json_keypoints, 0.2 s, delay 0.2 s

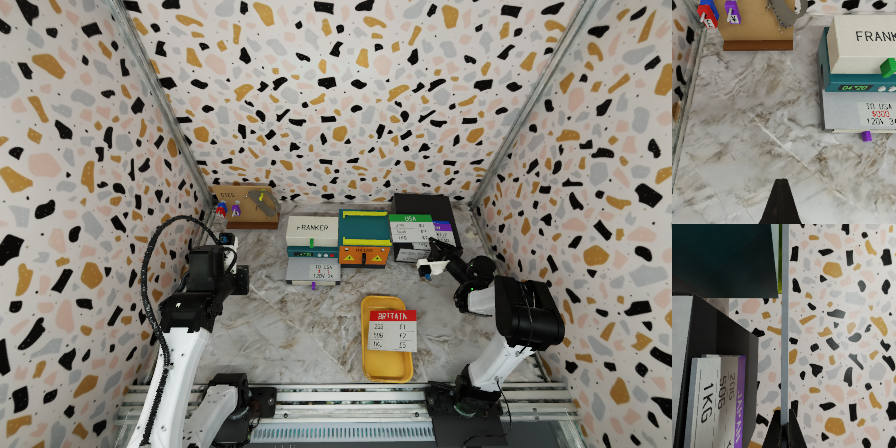R 432 -276 160, 87 49 -1, 1 0 100, 4. L 268 305 248, 71 0 -71, 0 -100 0, 0. Camera -100 59 905, 63 -2 -78, -1 -100 2
{"right": {"points": [327.5, -334.7, 161.0, 432.3, -276.4, 148.0, 432.5, -276.4, 172.2]}, "left": {"points": [183.2, 304.7, 332.8, 268.2, 294.5, 248.1, 268.2, 314.5, 248.0]}}

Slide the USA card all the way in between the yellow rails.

{"right": {"points": [327.8, -322.3, 161.1, 433.5, -265.7, 149.5, 433.7, -265.6, 169.5]}, "left": {"points": [183.1, 304.7, 332.7, 268.0, 294.5, 248.0, 268.0, 314.5, 247.9]}}
